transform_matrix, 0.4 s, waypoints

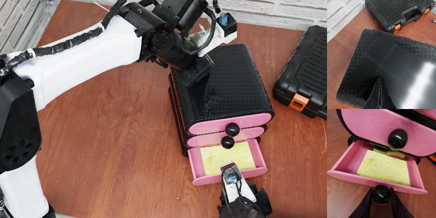R 185 -90 36, 81 28 -51, 46 -85 27, 30. L 368 14 201, 36 -50 -79, -81 -59 1, 0. Camera -101 24 766, 53 9 -84, 18 -98 1
right matrix: 0.360 0.460 0.812 0.185 0.451 -0.847 0.280 -0.090 0.817 0.266 -0.513 0.036; gripper: 0.030
left matrix: 0.471 -0.806 0.360 0.368 -0.634 -0.592 -0.498 0.014 0.614 0.006 -0.789 0.201; gripper: 0.000

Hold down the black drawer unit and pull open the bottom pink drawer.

right matrix: 0.533 0.458 0.712 0.132 0.433 -0.870 0.236 -0.113 0.727 0.182 -0.662 0.034; gripper: 0.020
left matrix: 0.491 -0.801 0.343 0.365 -0.646 -0.599 -0.473 0.018 0.585 0.011 -0.811 0.193
